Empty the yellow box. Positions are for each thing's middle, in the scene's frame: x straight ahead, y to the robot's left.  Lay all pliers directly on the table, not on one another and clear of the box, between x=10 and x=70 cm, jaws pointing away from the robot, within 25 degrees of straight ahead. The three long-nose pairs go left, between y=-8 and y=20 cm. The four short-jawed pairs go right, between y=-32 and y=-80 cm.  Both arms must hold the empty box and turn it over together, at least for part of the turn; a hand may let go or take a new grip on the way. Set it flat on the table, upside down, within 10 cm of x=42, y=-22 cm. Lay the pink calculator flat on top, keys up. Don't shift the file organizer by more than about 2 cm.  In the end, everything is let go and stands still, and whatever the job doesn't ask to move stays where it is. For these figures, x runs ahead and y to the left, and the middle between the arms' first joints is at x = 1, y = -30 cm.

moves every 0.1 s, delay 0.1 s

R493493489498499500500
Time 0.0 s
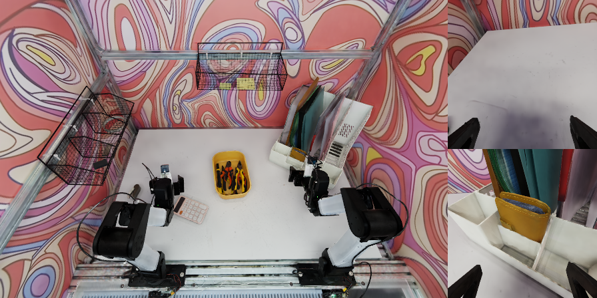C551 R586702388501535594600504497091 L433703377480539590598513516091

R486486478495499500500
R473477466491498501500
R463473459487497502500
R452491467478496502486
R447509478469497501486
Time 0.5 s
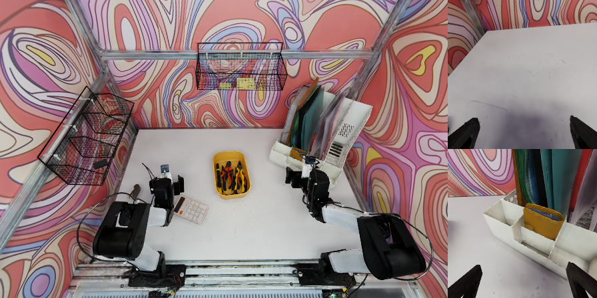C551 R574689378494539592600506504085 L433703377480539590598513516091

R442522494464497500477
R443528498463498499485
R445530499464498498478
R445527498465498499486
R443522498466497499479
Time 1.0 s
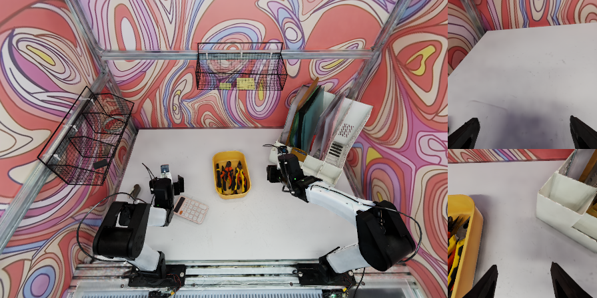C551 R547694382486570570599510510050 L433703377480539590598513516091

R441519497467496500486
R449518493470496500484
R458518489472496500491
R478515485479498499495
R490511485486499499500
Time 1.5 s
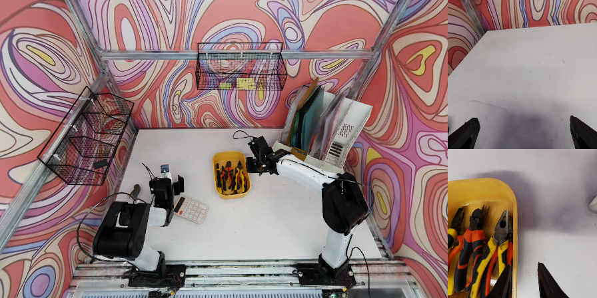C551 R526697386482587546598514512029 L433703377480539590598513516091

R498508484491500499500
R498504489494500500500
R497503492496500500500
R496502494497499500500
R496501496
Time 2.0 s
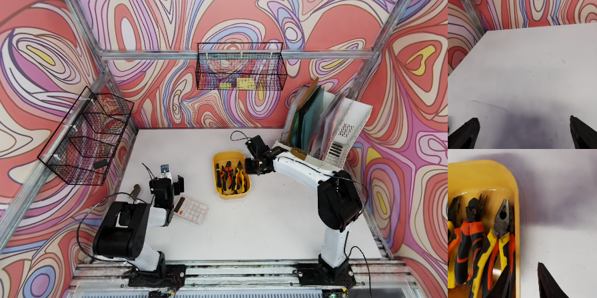C551 R527699383483590540598514510029 L433703377480539590598513516091

R497500498
R498500500
hold
hold
hold
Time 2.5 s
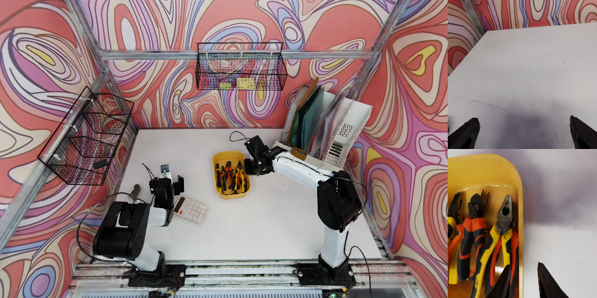C551 R526699382483590539598514511029 L433703377480539590598513516091

hold
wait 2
R497506504500501500500
R493512508
R493517510500502500495
R494518510501502501495
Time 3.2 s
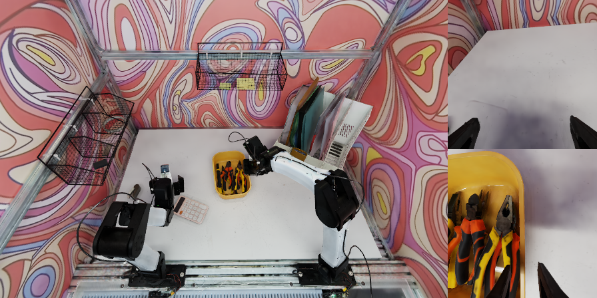C551 R525703383483591537599514510027 L433703377480539590598513516091

R495515510
R495513511503501502500
R496510509
R499507506
R500503504501500500475
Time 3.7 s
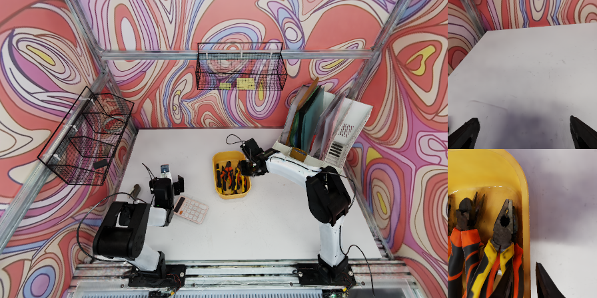C551 R523708386483591538598514510025 L433703377480539590598513516091

R501501503501500500475
R501501502501501500491
R500501502501500501495
R500501502501500501495
R500501502501501501495
R501500499
R501498495
R503498489501503501495
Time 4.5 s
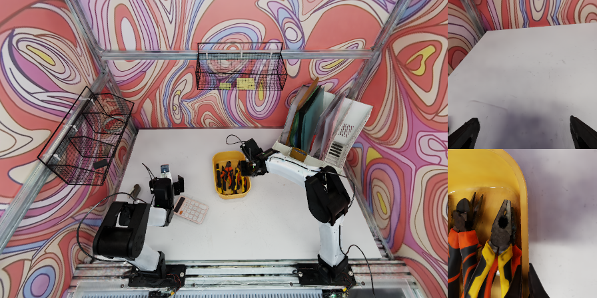C551 R523708386484591539599514510006 L433703377480539590598513516091

R505497482501504501495
R507497472500505500495
R509497462498506499495
R511497456496506499495
R511496452495505498495
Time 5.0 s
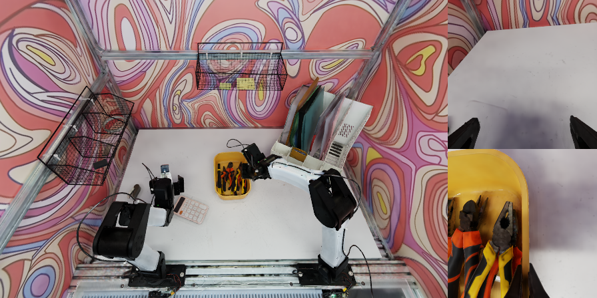C551 R525708382484588545599516504006 L433703377480539590598513516091

R511496450495504498495
R512496449495504498495
R512496448495503498495
R512495449495503497495
R511495450496502497495
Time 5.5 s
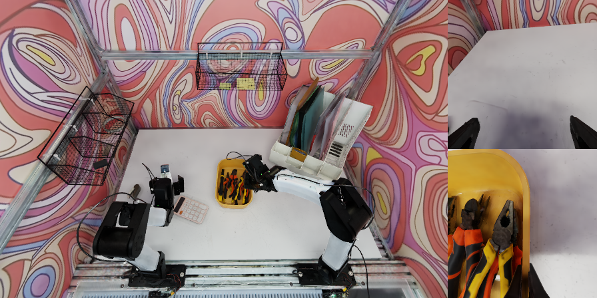C551 R528708369487588546598517495006 L433703377480539590598513516091

R512495450496502497495
R512495450496502497495
R513495451496502497495
R513495453496503497495
R514495453497503497495
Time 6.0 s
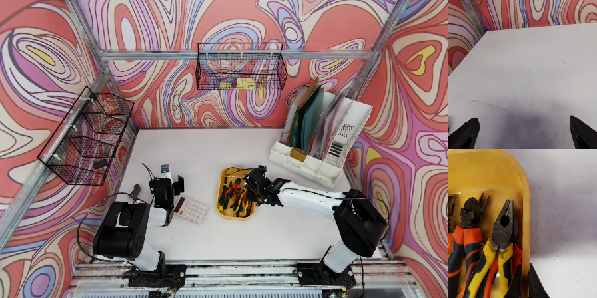C551 R530708355490588545598517489006 L433703377480539590598513516091

R514495454497503497495
R515495455497503498495
R515494460497503498495
R515495464497503497495
R513495470498502497495
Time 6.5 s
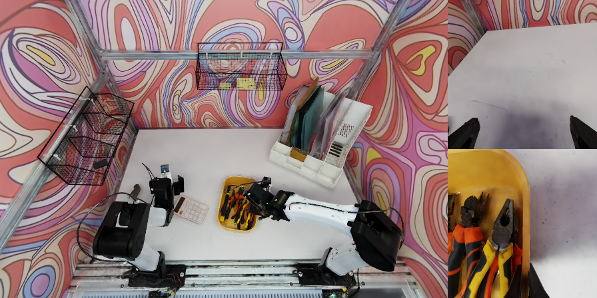C551 R532707341492589544597517483006 L433703377480539590598513516091

R513495476498501497495
R512495482499500496495
R511495486499499496495
R510495489499498497521
R510495490499498497521
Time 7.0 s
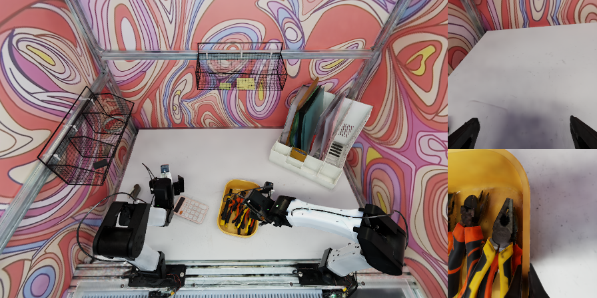C551 R532707338493589544596518480009 L433703377480539590598513516091

R510495490499498497516
R510497492499498496500
R510500494499499496500
R508501496500499496500
R506489492
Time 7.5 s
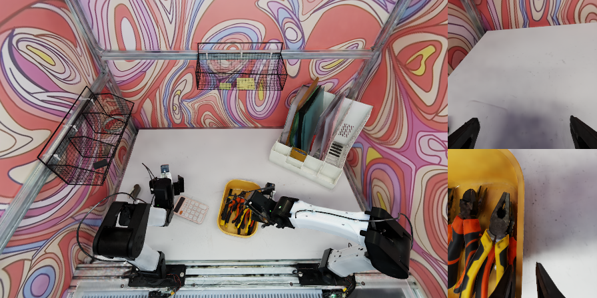C551 R534706335493590543597516481025 L433703377480539590598513516091

R505475487
R500467501493504496506
R496464517486510493506
R489479538478515490511
R489499546471516488508
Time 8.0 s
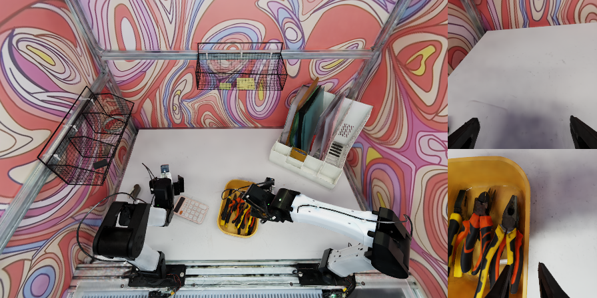C551 R530694340498593536597511477033 L433703377480539590598513516091

R493512538470514488508
R496513528472511490505
R501507508480506494500
R503502497487503496500
R506501490492501497500
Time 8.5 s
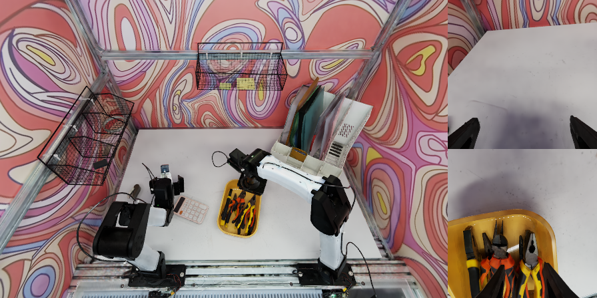C551 R527697354511599510592494462041 L433703377480539590598513516091

R503501494495501498500
R500502499497501500500
R499502500
R499502502
R499502502
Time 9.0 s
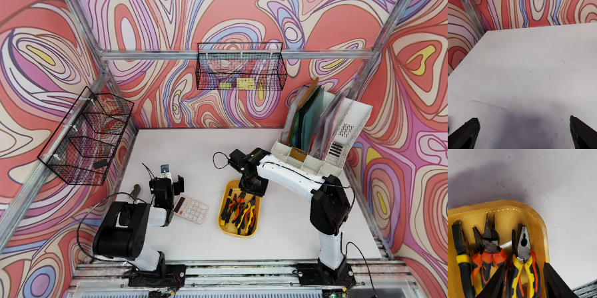C551 R527697352512599507592491462041 L433703377480539590598513516091

R499502501
R500502501
hold
hold
hold
R502511497500501500490
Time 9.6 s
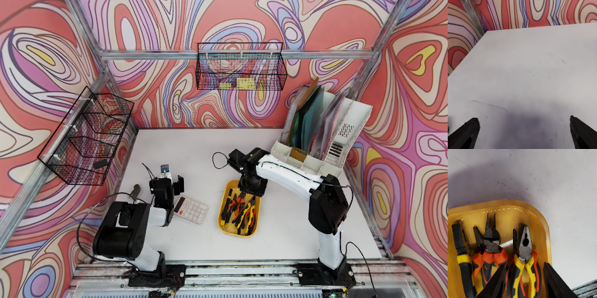C551 R527697352512599506592491462041 L433703377480539590598513516091

R503521493500501500490
R504528493500500500494
R502526496
R498519502503501503500
R498517502503501502500
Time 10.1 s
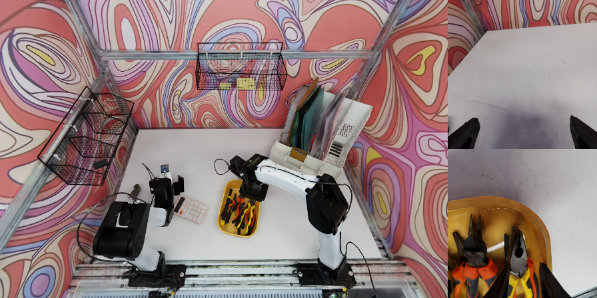C551 R529706350514599503592488463032 L433703377480539590598513516091

R498516501503500502500
R499516501
R499516501
R500515500
R500514500501501500495
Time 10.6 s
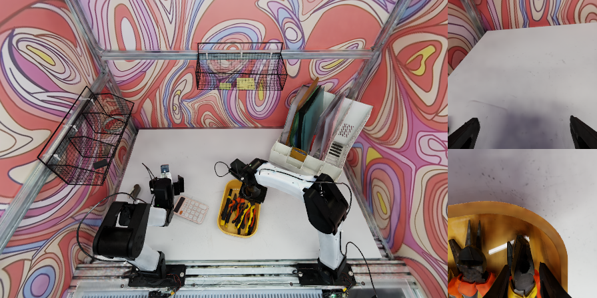C551 R528711351512599505592491463032 L433703377480539590598513516091

R500514501500501499495
R501511500
R501508500
R501504500
R501503500
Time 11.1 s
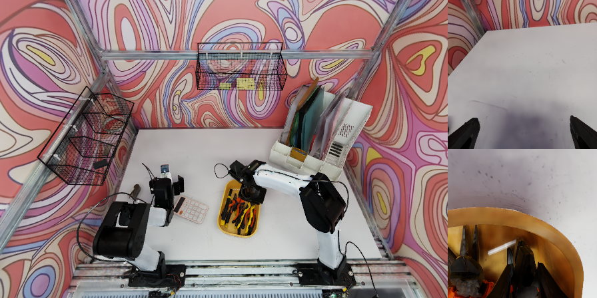C551 R528713351513599505592490463028 L433703377480539590598513516091

R501504500
R501503500
R501502500
hold
hold
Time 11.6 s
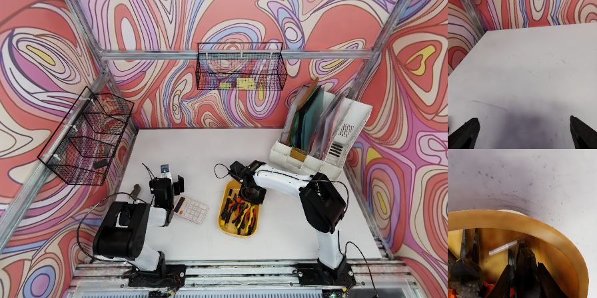C551 R528714351512599505592491462028 L433703377480539590598513516091

hold
R502500499
R502500499
R502500499
R502500499
R502500499
R502500499
R502500499500500499472
R502500499500500499472
R501499499500499500476
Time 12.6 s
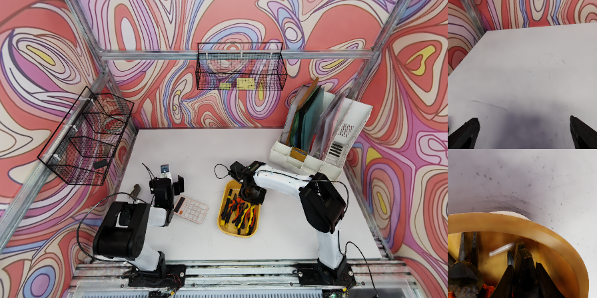C551 R528714351512599506592491461024 L433703377480539590598513516091

R501499499500499500476
R501499499500499500476
R499488501
R498476503
R497463504
R494451505
R494439505
R498431502501498501490
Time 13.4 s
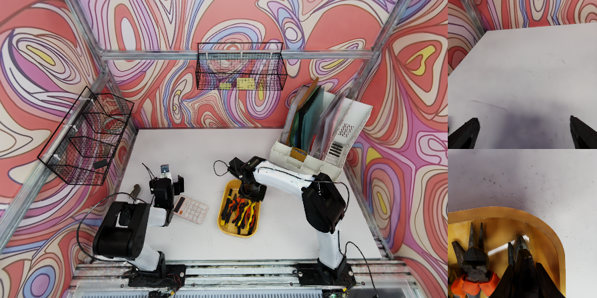C551 R528705353514599505592489461024 L433703377480539590598513516091

R518441490502492498490
R537453479502487494490
R553476470503481491490
R557491470504478490490
R544515481506478491490
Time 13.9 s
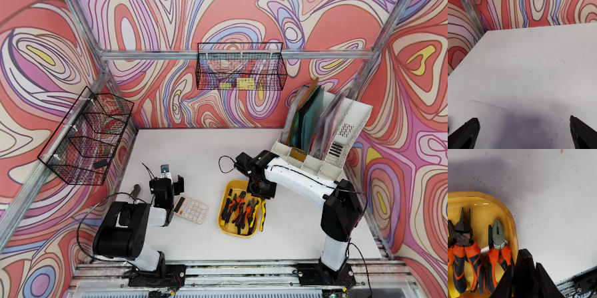C551 R542694343523597507594479475024 L433703377480539590598513516091

R527531494508478494490
R507535507509482498490
R495532514509485501490
R485514519510490505490
R483502518509493506490
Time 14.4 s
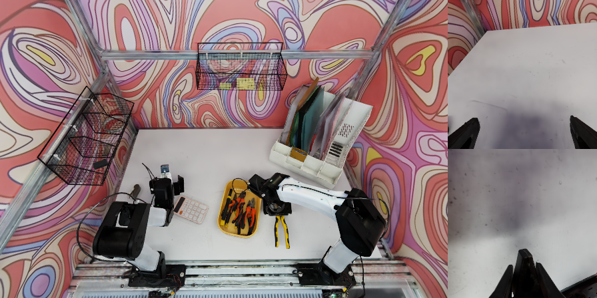C551 R553709337531594514595469492024 L433703377480539590598513516091

R485496515507495505490
R488494511505497503490
R490494508503497503490
R491494506503497502490
R491495506503498502490
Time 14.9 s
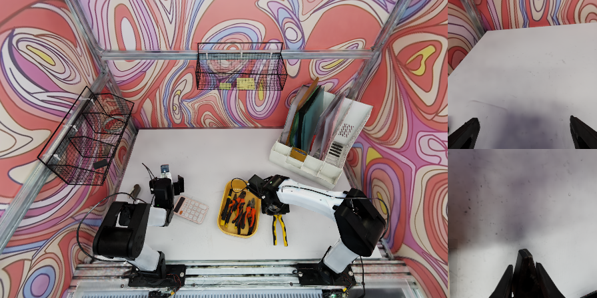C551 R552709340529594518596472494024 L433703377480539590598513516091

R492494506502499502490
R494495506
R497496504
hold
hold
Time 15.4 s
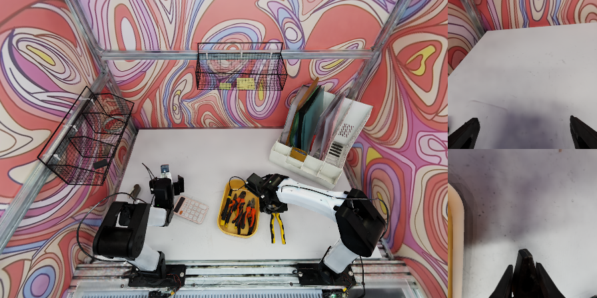C551 R549707341527594520596474494024 L433703377480539590598513516091

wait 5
R501511499
R501520499
R501528499
R501531498
R500527500
R498523501
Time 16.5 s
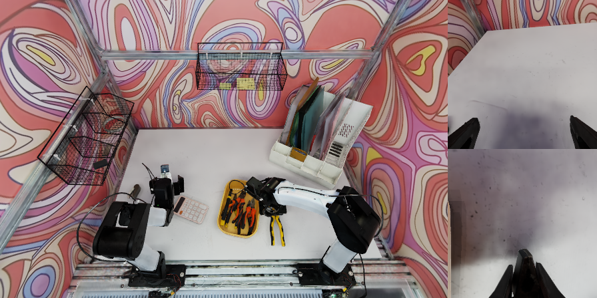C551 R550715341528594519596472495024 L433703377480539590598513516091

R498516501
R499510500
R500506500501500501516
R501505499500500501516
R502505498500500500514
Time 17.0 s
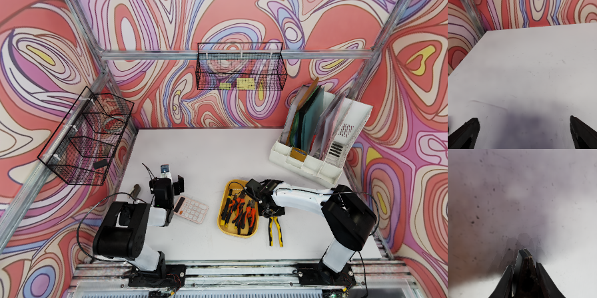C551 R550717341528594520596473494038 L433703377480539590598513516091

R499506498
R499506498
R499506498
R499490498
R499476498
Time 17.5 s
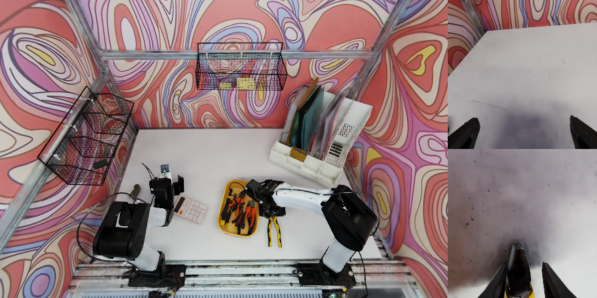C551 R550718342528594521596473494038 L433703377480539590598513516091

R498454498
R498433499
R486427506499505504505
R478433507497509505505
R465458511495515506508
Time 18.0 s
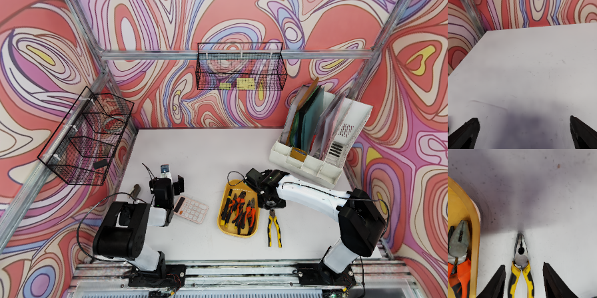C551 R544697347521595524598481491042 L433703377480539590598513516091

R457482513492519507506
R451505514491521507506
R447514515492522509500
R453514513494519509500
R459513510496517508500
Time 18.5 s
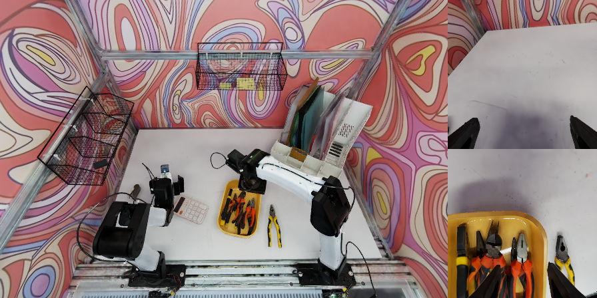C551 R523697358514598516595491471050 L433703377480539590598513516091

R476506502497512505500
R488501497497508502500
R496497494498504501500
R498496495498503500500
R499496496
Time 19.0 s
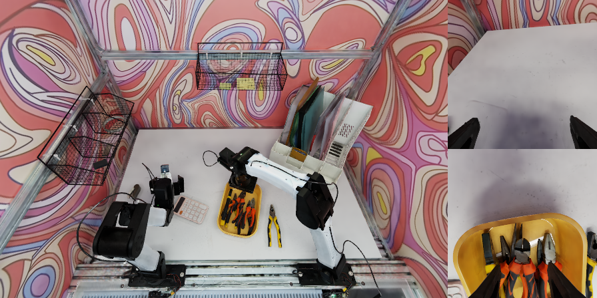C551 R518699359511599513593495463050 L433703377480539590598513516091

R499496496
R499497496
R500500496
R500501497
hold
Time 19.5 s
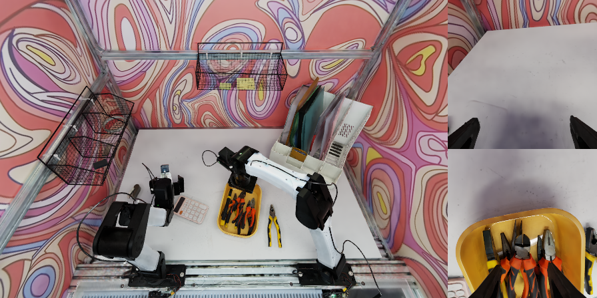C551 R518698358512599511592494461050 L433703377480539590598513516091

hold
hold
hold
R500507500501498501491
R500514499501497501491
R501521499501497500494
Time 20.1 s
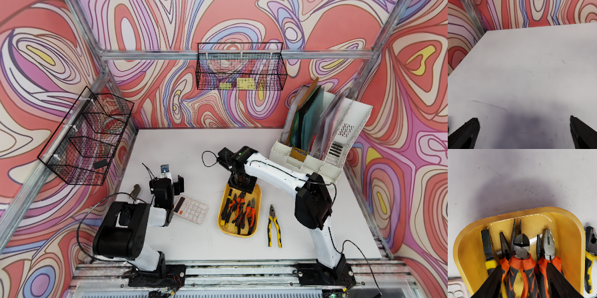C551 R518700358512599511592493461042 L433703377480539590598513516091

R500521500501497501500
R498518502502497502500
R498518503502498502500
R498517503502498502500
R498516503502498502500
